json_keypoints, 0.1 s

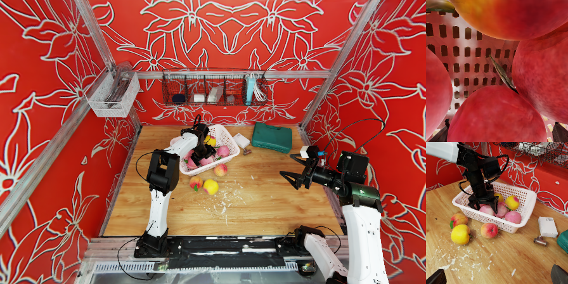R 212 -210 327, 60 74 -31, 78 -63 0, 88. L 416 102 64, 9 -26 -96, 53 -80 27, 84. Camera -132 74 869, 65 -1 -76, -1 -100 0
{"right": {"points": [140.3, -298.9, 364.1, 170.6, -176.3, 327.2, 254.3, -244.5, 327.4]}, "left": {"points": [405.4, 133.4, 179.0, 443.7, 60.0, 77.6, 388.3, 144.0, 49.7]}}

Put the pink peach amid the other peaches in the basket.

{"right": {"points": [140.3, -299.0, 363.9, 170.6, -176.3, 327.3, 254.2, -244.4, 327.4]}, "left": {"points": [400.0, 138.2, 202.1, 436.7, 64.7, 100.3, 382.7, 149.8, 72.9]}}
